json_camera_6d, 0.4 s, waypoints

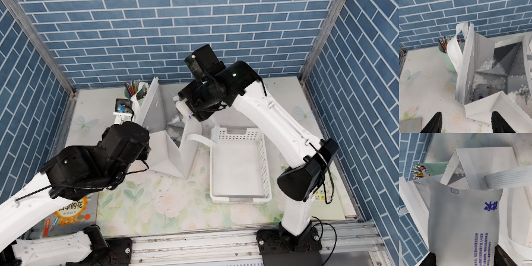R -32 -82 713, -44 13 89, 62 76 19, 53. L -177 -5 631, -1 -44 90, 100 7 5, 53. Camera 860, -1 -55 -83
{"right": {"position": [-0.032, -0.082, 0.713], "rotation": [0.652, -0.636, 0.413, 0.621, 0.760, 0.192], "gripper": 0.053}, "left": {"position": [-0.177, -0.005, 0.631], "rotation": [0.089, -0.893, -0.440, 0.996, 0.074, 0.051], "gripper": 0.053}}

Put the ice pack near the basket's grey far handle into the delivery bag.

{"right": {"position": [-0.063, -0.095, 0.695], "rotation": [0.611, -0.665, 0.430, 0.597, 0.744, 0.301], "gripper": 0.012}, "left": {"position": [-0.177, -0.004, 0.632], "rotation": [0.091, -0.894, -0.439, 0.996, 0.075, 0.052], "gripper": 0.052}}
